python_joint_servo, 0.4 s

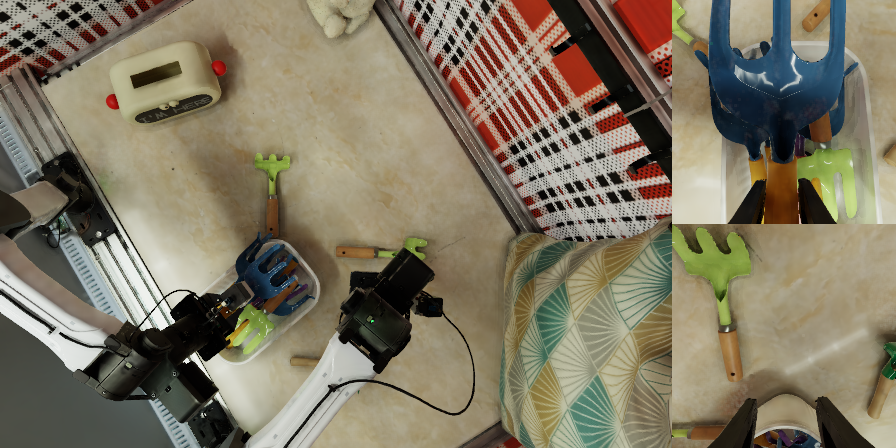R joints 18 124 117 -81 1 52, 409 -173 122, 4 0 -100, -57 -82 -3, 40. L joints -75 113 95 -66 -31 -79, 192 -59 128, 52 4 -85, 11 -99 2, 21. Camera 401 -72 892, 3 5 -100, 85 -52 0
right.servo_j([0.318, 2.156, 2.040, -1.408, 0.010, 0.910])
right.gripper.move(0.040)
left.servo_j([-1.300, 1.965, 1.665, -1.155, -0.538, -1.385])
left.gripper.move(0.021)

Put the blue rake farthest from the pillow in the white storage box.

right.gripper.move(0.041)
left.servo_j([-1.315, 1.985, 1.637, -1.133, -0.579, -1.410])
left.gripper.move(0.000)
